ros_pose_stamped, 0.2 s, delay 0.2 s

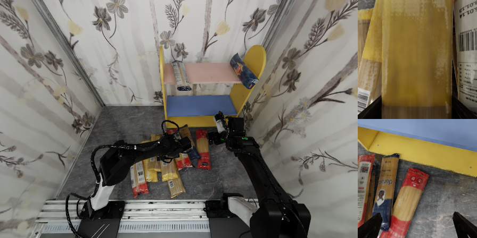R 336 -275 190, 65 21 -73, 30 -95 0, 94. L 278 11 48, 31 28 -91, 26 -94 -20, 83. Camera -58 -61 800, 64 -1 -77, -1 -100 1
right_pose: {position: {x: 0.3359, y: -0.2746, z: 0.1899}, orientation: {x: -0.919, y: -0.139, z: -0.364, w: 0.057}}
right_gripper: {position: 0.0936}
left_pose: {position: {x: 0.2783, y: 0.0110, z: 0.0483}, orientation: {x: -0.970, y: -0.112, z: -0.176, w: 0.124}}
left_gripper: {position: 0.0834}

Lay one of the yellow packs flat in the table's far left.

right_pose: {position: {x: 0.3359, y: -0.2746, z: 0.1900}, orientation: {x: -0.919, y: -0.139, z: -0.364, w: 0.057}}
right_gripper: {position: 0.0946}
left_pose: {position: {x: 0.2695, y: 0.0198, z: 0.1096}, orientation: {x: -0.971, y: -0.107, z: -0.156, w: 0.143}}
left_gripper: {position: 0.0771}
